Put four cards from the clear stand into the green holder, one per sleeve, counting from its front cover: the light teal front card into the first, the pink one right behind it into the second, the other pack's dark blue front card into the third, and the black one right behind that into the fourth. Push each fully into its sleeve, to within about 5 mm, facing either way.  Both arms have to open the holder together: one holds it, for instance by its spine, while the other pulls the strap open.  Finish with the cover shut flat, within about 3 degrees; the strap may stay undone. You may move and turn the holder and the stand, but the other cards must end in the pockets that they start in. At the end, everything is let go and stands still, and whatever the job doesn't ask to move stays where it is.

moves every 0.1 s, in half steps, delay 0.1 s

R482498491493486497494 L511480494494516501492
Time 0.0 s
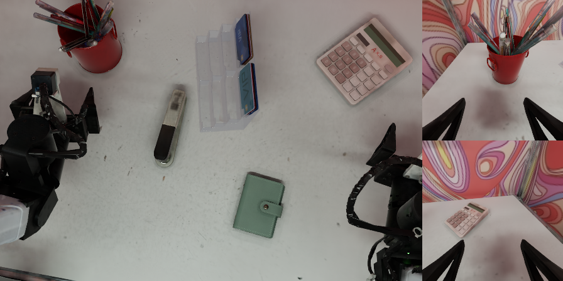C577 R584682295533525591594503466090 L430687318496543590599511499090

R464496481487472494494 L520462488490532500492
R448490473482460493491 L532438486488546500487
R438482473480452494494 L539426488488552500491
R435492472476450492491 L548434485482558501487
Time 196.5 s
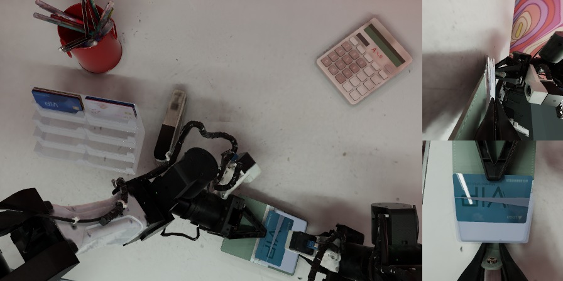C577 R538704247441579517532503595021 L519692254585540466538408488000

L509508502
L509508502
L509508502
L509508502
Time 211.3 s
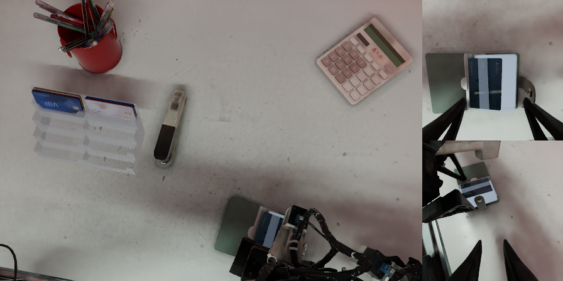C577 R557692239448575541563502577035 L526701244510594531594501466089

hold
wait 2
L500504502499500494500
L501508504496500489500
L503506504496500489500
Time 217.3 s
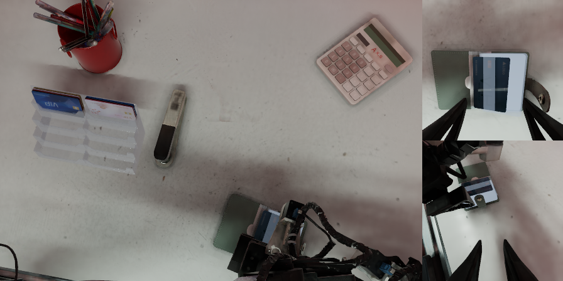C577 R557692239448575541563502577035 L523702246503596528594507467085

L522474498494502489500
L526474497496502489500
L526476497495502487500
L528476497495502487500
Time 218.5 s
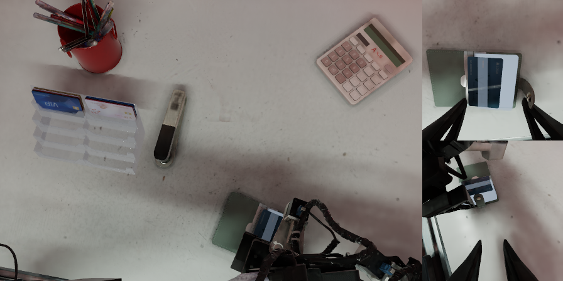C577 R557692239448575541563502577035 L525701245505597525594503466085

L502492502
hold
hold
hold
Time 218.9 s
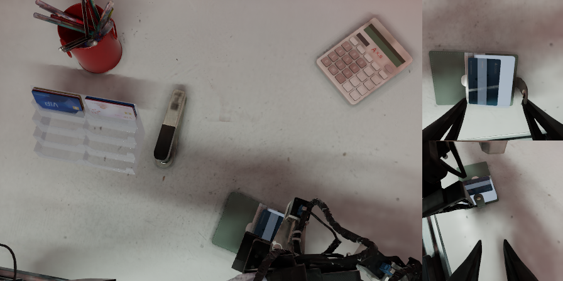C577 R557692239448575541563502577035 L525699245507597525594502466085

L496506503506502499500
L493512503509506496500
L489518504511508496500
L485520507514508499500
L491520508512506500500
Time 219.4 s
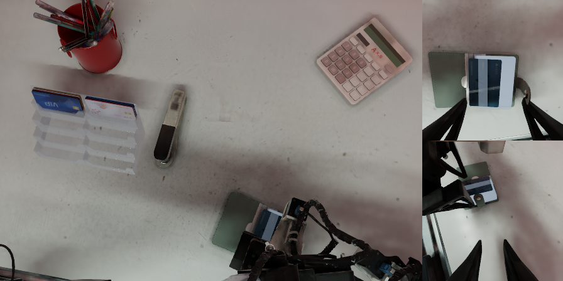C577 R557692239448575541563502577035 L525700246510596526593500464085

L495522507510504500500
L493520503508502500500
L492516502507502503500
L490512502507502503500
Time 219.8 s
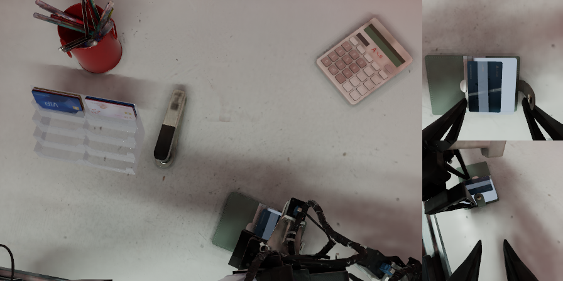C577 R557692239448575541563502577035 L525702247512595529593500463085

L490510500507502503500
L490510500505502503500
L488510500505502505500
L492508500505502503500
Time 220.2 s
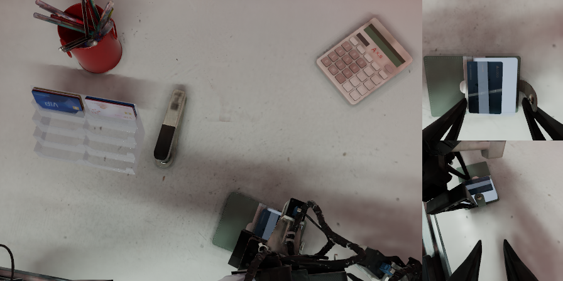C577 R557692239448575541563502577035 L525702247512595529593500463085

L494506499
L496504499
hold
hold
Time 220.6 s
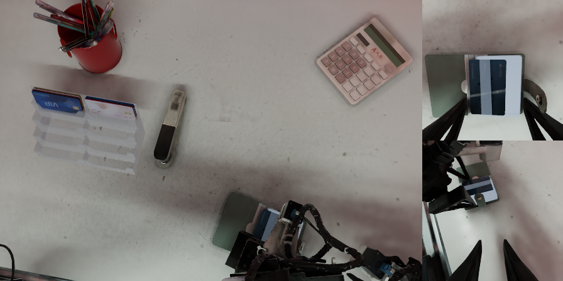C577 R557692239448575541563502577035 L524704247511594531593502462085

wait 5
L500500500498500500492
L500500500498500500492
L500500500500500500495
hold
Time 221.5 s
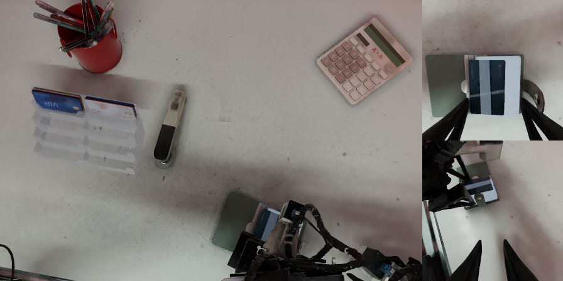C577 R557692239448575541563502577035 L524703247511594531592502462078

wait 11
L500500500498498498500
L500500500497498496500
L502500500497500494500
L504500497494500491500
L503500495495500493500
L505500495495500495500
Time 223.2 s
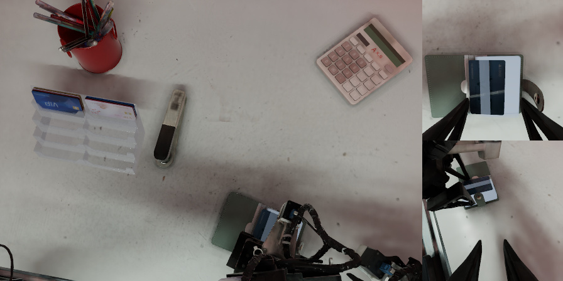C577 R557692239448575541563502577035 L523703247513594531592500462078

L506502497
L504502497
L504502497
L502502500
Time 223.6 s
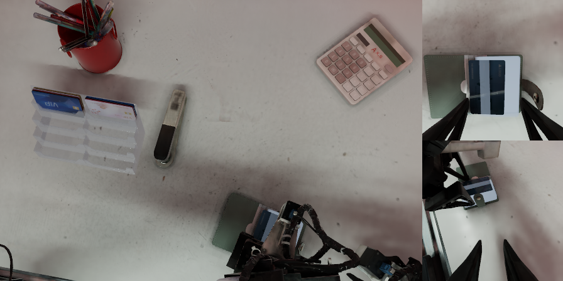C577 R557692239448575541563502577035 L524703246514594530592498462078

L502502500
L502502500500500500493
L502502500500500500493
L502502500500500500492
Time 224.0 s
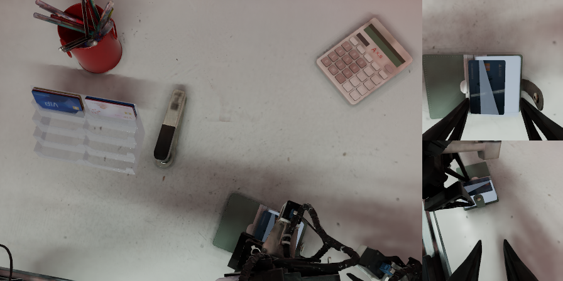C577 R557692239448575541563502577035 L524703246515595529592497462075

hold
L500502500500500500494
L500502500500500502495
L502502500500500502493
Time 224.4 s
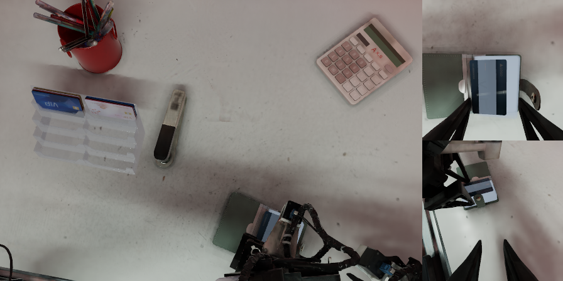C577 R557692239448575541563502577035 L525703246515594529592497462071

L502502500500500502493
L502502500500500502495
hold
hold
